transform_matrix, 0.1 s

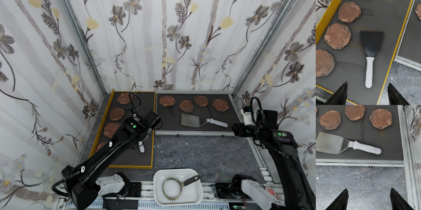R 259 -325 229, 64 1 -77, 1 -100 0, 62. L 235 220 229, 54 23 -81, 36 -93 -2, 61. Camera -133 106 867, 65 1 -76, 1 -100 -1
right matrix: 0.768 0.006 0.640 0.259 0.002 -1.000 0.008 -0.325 0.640 -0.004 -0.768 0.229; gripper: 0.062
left matrix: 0.760 0.355 0.545 0.235 0.273 -0.935 0.228 0.220 0.590 -0.024 -0.807 0.229; gripper: 0.061

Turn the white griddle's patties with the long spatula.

done
